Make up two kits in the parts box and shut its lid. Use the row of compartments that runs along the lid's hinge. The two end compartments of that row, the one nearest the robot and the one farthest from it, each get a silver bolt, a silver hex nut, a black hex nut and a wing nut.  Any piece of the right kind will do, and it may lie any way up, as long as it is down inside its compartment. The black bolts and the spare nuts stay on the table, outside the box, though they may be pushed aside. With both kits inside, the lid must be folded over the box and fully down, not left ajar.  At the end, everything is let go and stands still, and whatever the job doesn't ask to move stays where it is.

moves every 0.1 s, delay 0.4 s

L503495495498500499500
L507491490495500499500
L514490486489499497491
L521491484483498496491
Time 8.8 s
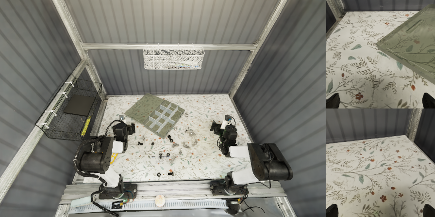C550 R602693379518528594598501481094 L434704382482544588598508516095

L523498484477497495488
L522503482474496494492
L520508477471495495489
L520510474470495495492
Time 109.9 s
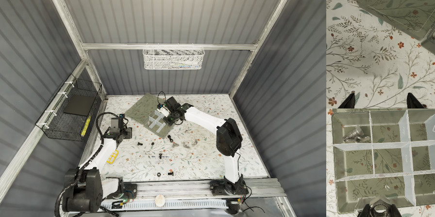C550 R504691381466586537565493575022 L442696362499579562600500502059

R476486509507510501490
R482489509506509500490
R486490508506508500490
R486491508505506500490
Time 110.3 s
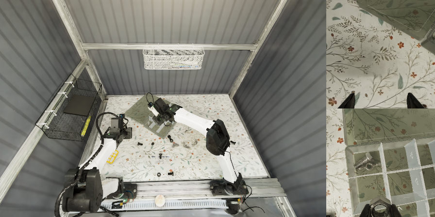C550 R489689383467582546571490570022 L442696362499579562600500502059

R488492505505505500490
R489491505505504501490
R492490504505504501490
R493491504504503501490
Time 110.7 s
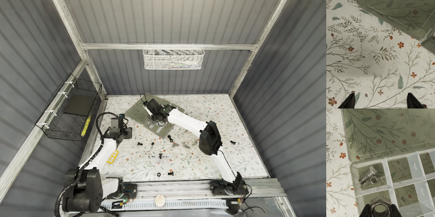C550 R484689385469581550575488565022 L442696362499579562600500502059

R493492505504503501490
R494495505504503501490
R495494504504502500490
R496492504504502501490
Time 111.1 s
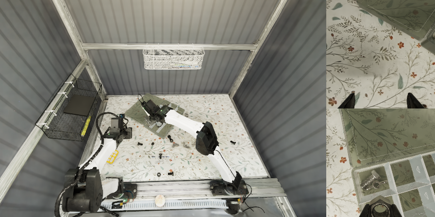C550 R481690386470580552576488563023 L442696362499579562600500502059

R496489504504501501490
R496487503504501501490
R496487503504501501490
R496487503504501501490
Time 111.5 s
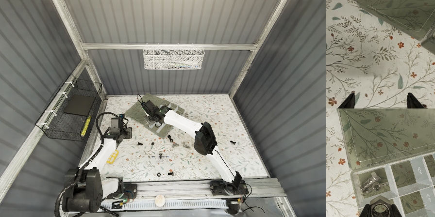C550 R481693386471581552577487562023 L442696362499579562600500502059

R496489502504501501490
R498494501
R499497501
R500498501
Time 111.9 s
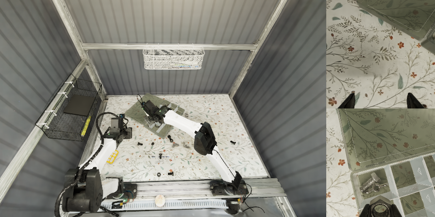C550 R480691387471580553577487562023 L442696362499579562600500502059

R500498502
hold
hold
hold
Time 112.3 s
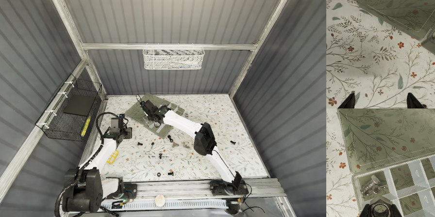C550 R479690387472579555578485561023 L442696362499579562600500502059

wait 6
R498512506 L509501489498503500500
R497525512 L518503478496505501500
R496534513 L527505467494507502500
R496542511 L528510458491507502500
R497542510 L525517453488506503500
R499532506 L514519460488503503500
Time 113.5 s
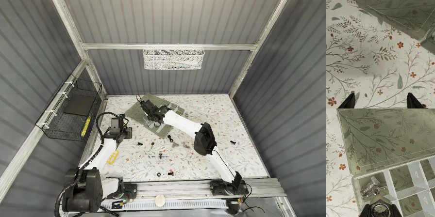C550 R478690388470577556578486561023 L444695362501579562600500499059

R498529505 L513519460488503504494
R498529504 L514519458488503505494
R498532505498498499490 L519519454487505505500
R499529503498498498490 L511518461489503505500
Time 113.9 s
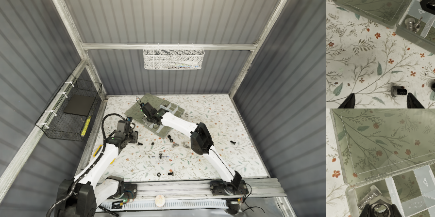C550 R477700392471577557579486560023 L456694353507580559599500487059

R501521501498498498490 L509518462488502505500
R501511500 L510518459488502506500
R500505500 L516518455488504506500
R500505499 L508515464490502506500
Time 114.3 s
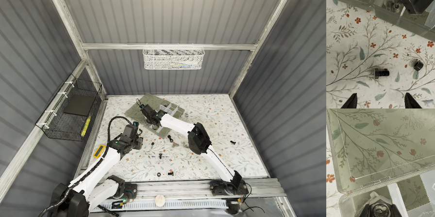C550 R476707393471577556579486560023 L464695343511584553598500479054

R500505499 L506514465491500506494
R501505499 L508513464491501507494
R501505499 L515512460491503507500
R501505499 L507510470492501507500
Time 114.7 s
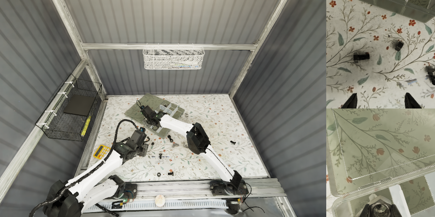C550 R476708393471578556579486560023 L473698333514588545595500470054

R501505499 L506507472493500506500
R501504499 L509506471493501506500
R501503499 L516506465493504506500
R501502499 L509505474494501506500
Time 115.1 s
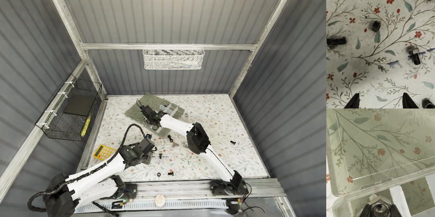C550 R476708394470578556578486561023 L480700322515591538593500463049

R501501499500500500514 L508506474494500507493
R501501499500500500509 L510506472494501507493
R501501499500500500508 L516507466493504507500
L508506475495502506500
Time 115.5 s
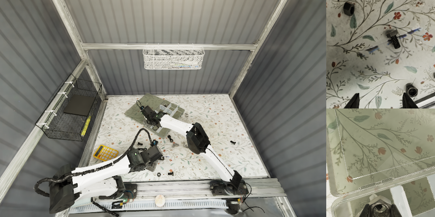C550 R476709393471578555578486561023 L488702313516594531590499456049

R502487497 L504516481495501506500
R503477494 L503527483495501506500
R505462490 L501530488496501505500
R507446487 L497529492497500504500
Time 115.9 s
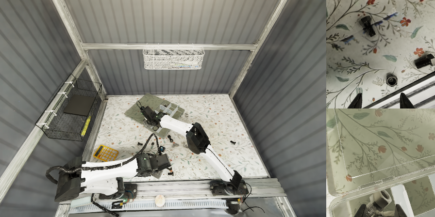C550 R476710393471578555578486562032 L495703305515595526587499452043

R508446489 L491521497498499504500
R512442487501502502500 L490514497498499504500
R517445483501502502500 L488511497499500505500
R516459484 L486510496499500506500
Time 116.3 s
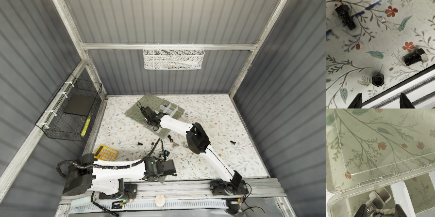C550 R477709392472580554577485562032 L499709302514596523587499451043

R526468483500505501500 L484510496498500506500
R533475484501507502500 L484510497498500507500
R543480483501509503500 L485509497499500506500
R530473492503508505500 L489506497499500505500
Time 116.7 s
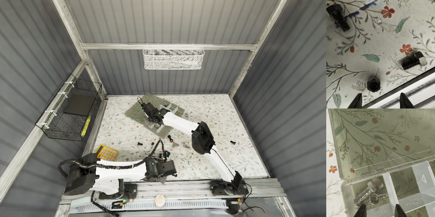C550 R481697389471579554578486561032 L500710302516596523587497451043

R527470497506509507507 L492504498499500504500
R531472499506511508507 L495502500
R541479494505512506500 L497501500
R531479497505510506500
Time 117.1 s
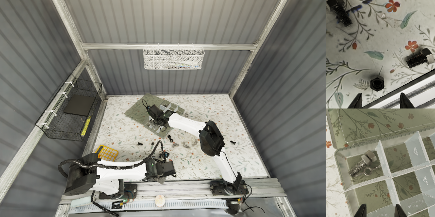C550 R492697381476582552579486559032 L497712301513597522587500451043

R530477499506510507500
R532479497505510507500
R541483493504511506500
R531481496505509505500
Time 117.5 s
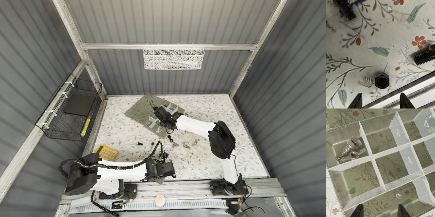C550 R503696378479581554584487552038 L496712301510597521587501451043

R531481497505510505507
R532483496505510505507
R541487491504511505500
R532486494504509504500
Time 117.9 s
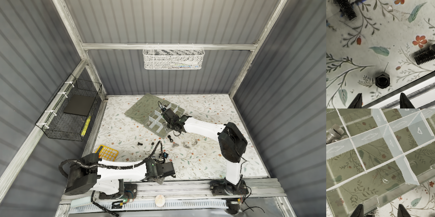C550 R515696376481580556588489545038 L496712301510597521587502451043

R533485496505510505500
R534486496505510505500
R542490491503511504500
R532488495503509504500
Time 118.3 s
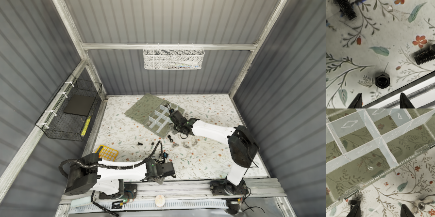C550 R526696372484580558592491539044 L496712301510597521587502451043

R532488495504509504508
R534491493504509504508
R542494489503510503500
R532492493503508503500
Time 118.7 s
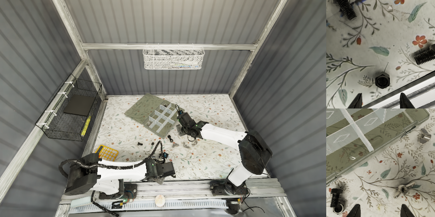C550 R537695370487579560595493530044 L496712301510597521587501451043

R531491494503508504500
R533493492502508504500
R540496488502509504500
R530495491502507503500
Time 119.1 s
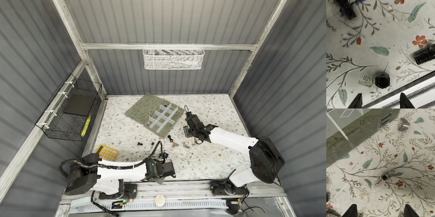C550 R549695366491578562597494522052 L496712301510597521587501451043

R527496491501506503507
R524497492501505503507
R526499490500505503500
R524497491501504502500
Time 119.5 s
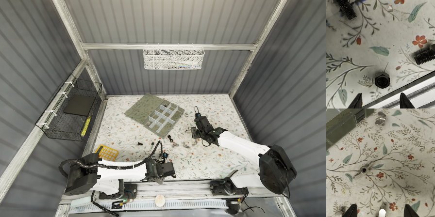C550 R562695364495577564599496513052 L496712301510597521587501451043

R517497492500502501500
R513499492500501501500
R511500493
R511501492499501500500
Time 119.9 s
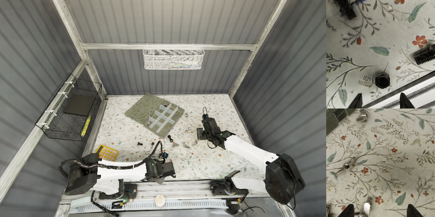C550 R569695362497576565600499506058 L496712301510597521587501451043

R509500493
R509499493499501500500
R510500493
R509500493
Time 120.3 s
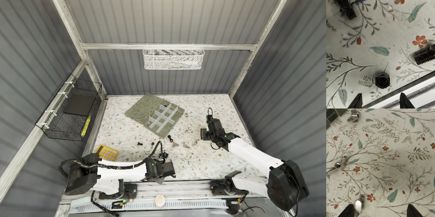C550 R573695361497576565600500504058 L496712301510597521587501451043

R506501493
R502501494
R501501495
R501500495
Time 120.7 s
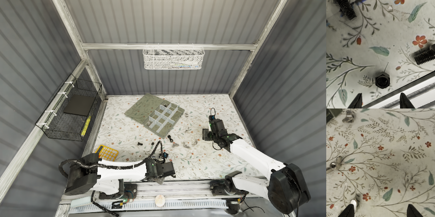C550 R576695360498576565600500503058 L496712301510597521587501451043

R501500495
R501500496
R501501497
R500501498
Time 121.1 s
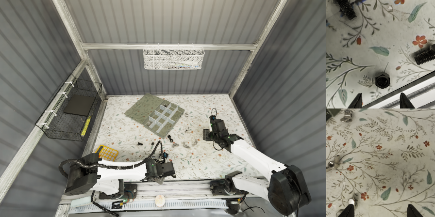C550 R577695360498576565600500503058 L496712301510597521587501451043

hold
hold
hold
hold
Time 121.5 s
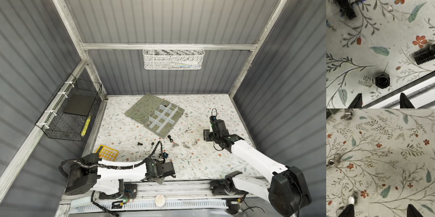C550 R577695359498577564600500504058 L496712301510597521587501451043

L502510501
L504520502
L503528502
L501531502
L502520502
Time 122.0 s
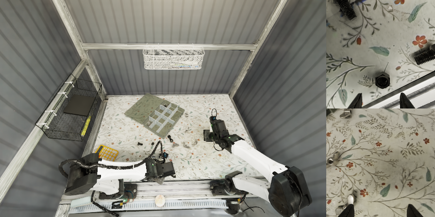C550 R577695358498577564600500504058 L496712301511597521587501451043

L503510502
L502505501
L499504499
L497505499
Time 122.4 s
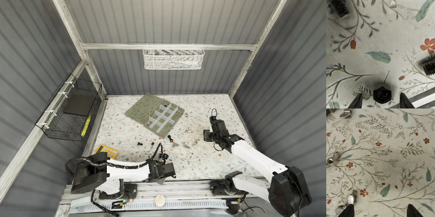C550 R577695358498577564600500504058 L496720302509597521588502452043

L496505498
L496504498
L497503499
L498502499500501501460
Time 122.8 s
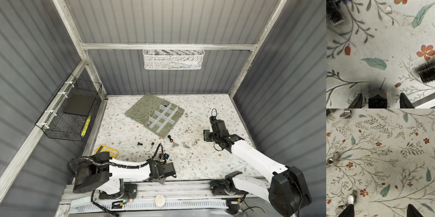C550 R577695358498577564600500504058 L498720302512597522588500452043

L499501499500500500460
L500501499500500500479
L500500500500500500481
L500500500500500500481
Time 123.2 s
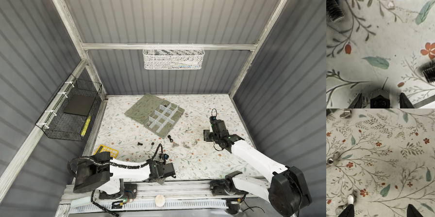C550 R577695358498577564600500504058 L497721302511597521587501451022

L500500500500500500481
L499489498
L498479497
L495456498
L497435500
L494432519501500500490
L484442536500501504490
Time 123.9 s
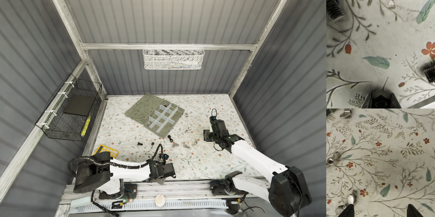C550 R577695358498577564600500504058 L496721302510597521587502451020

L474466544499501508490
L476480542499504509490
L483486537499507507490
L492488526499508505490
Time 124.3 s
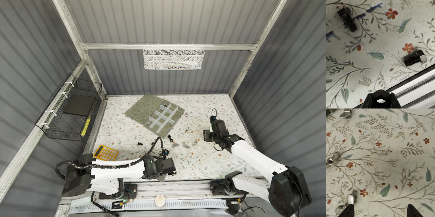C550 R577695358498577564600500504058 L497702307514596523588499453020

L495486529500507502490
L495485534501507502490
L493484542501505502490
L496486533501505501490
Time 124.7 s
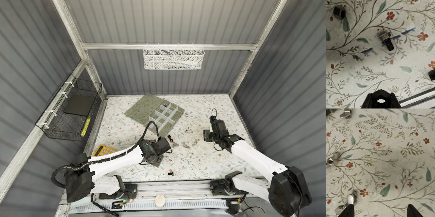C550 R577695358498577564600500504058 L489699320505598521589505454020

L496485532501505501490
L495485535501505501490
L493483544501504501490
L496485534502504501490
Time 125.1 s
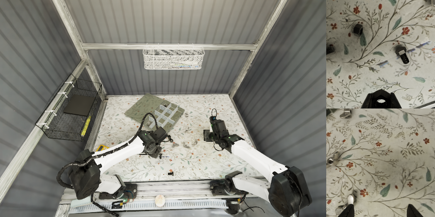C550 R577695358498577564600500504058 L487697331503598520587507452020

L496485533502505501490
L494485534501505501490
L492484544501504501490
L493486535502503501490
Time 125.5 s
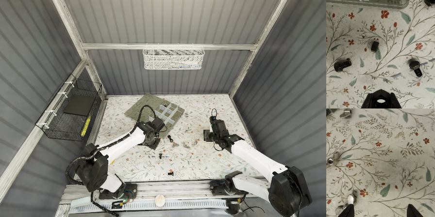C550 R577695358498577564600500503058 L484696343501598520586509450020

L494486533502504501490
L494485534501504502490
L492483544501503502490
L492486535
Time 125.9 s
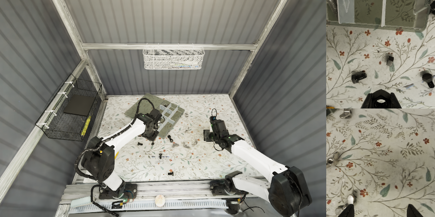C550 R577695358498577564600500503058 L481694354500598520585510448020

L491487531501503502490
L491486531501503502490
L491484538501503502490
L492486533
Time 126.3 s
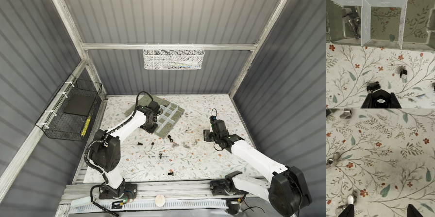C550 R577695359498577564600500503058 L479692366499598520584512447020

L492490525
L493492519500502502490
L494492518
L495492517
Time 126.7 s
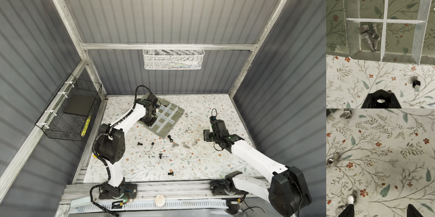C550 R577695359498577564600500503058 L477691376497598520582514445020

L494492515
L495491513
L496494511502500501490
L497496509
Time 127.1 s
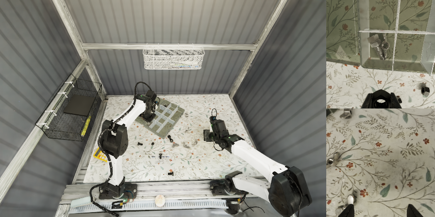C550 R577695359498577564600500503058 L476691381496598519581514443020

L497499508
L497499509
L497498509
L497496508
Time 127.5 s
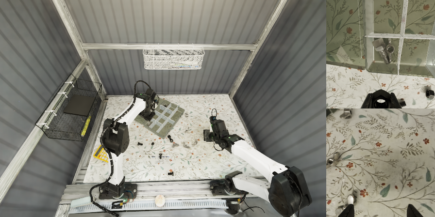C550 R577695359498577564600500503058 L475692383496598519581515443020

L497495507
L497495507
L498495507
L499495506
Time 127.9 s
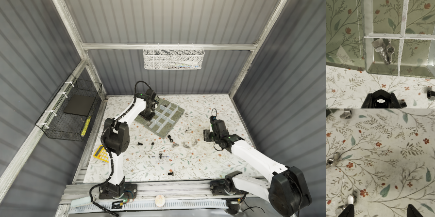C550 R577695359498577564600500503058 L475693384495598518581514443020

L500495505
L500496503
L500498501
hold
